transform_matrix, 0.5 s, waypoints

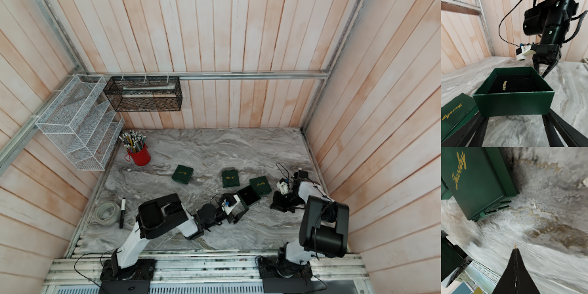R 237 -295 32, 11 45 -88, -20 -86 -47, 1. L 246 -152 68, 50 -86 -10, -87 -49 -9, 79. Camera -116 -65 913, 63 0 -78, -1 -100 -1
right matrix: 0.973 -0.201 0.114 0.237 -0.231 -0.862 0.452 -0.295 0.008 -0.466 -0.885 0.032; gripper: 0.001
left matrix: -0.034 -0.867 0.497 0.246 -0.131 -0.489 -0.863 -0.152 0.991 -0.094 -0.097 0.068; gripper: 0.079

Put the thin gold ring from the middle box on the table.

right matrix: 0.973 -0.210 0.095 0.231 -0.229 -0.843 0.486 -0.288 -0.022 -0.495 -0.868 0.026; gripper: 0.031
left matrix: -0.034 -0.867 0.498 0.246 -0.131 -0.490 -0.862 -0.152 0.991 -0.094 -0.097 0.068; gripper: 0.075
